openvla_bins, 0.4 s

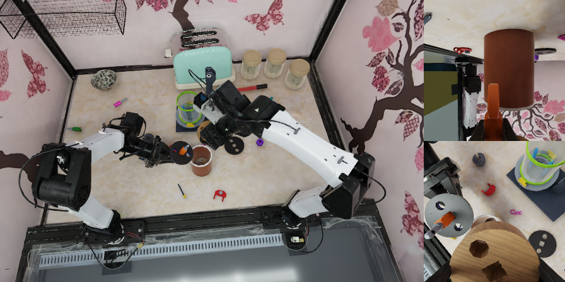R -3 -26 769, -46 17 87, 63 -63 46, 74. L -130 61 871, 90 31 30, 16 -88 45, 14. Camera 915, -1 -45 -89

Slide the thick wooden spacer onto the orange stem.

106 141 112 126 116 125 87 128 128 128 128 128 128 0
